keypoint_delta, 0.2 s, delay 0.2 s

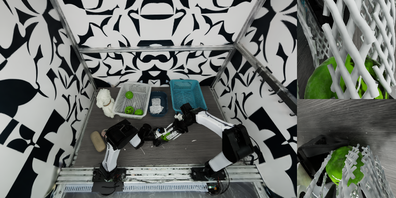R 166 814 375, -57 82 -9, 82 55 -17, 31. L 117 883 360, 93 35 14, 15 0 -99, 67. Camera 907, 0 78 63, 100 0 0

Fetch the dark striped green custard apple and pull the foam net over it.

R493511495498498510502500491 L500501500499500509501500490
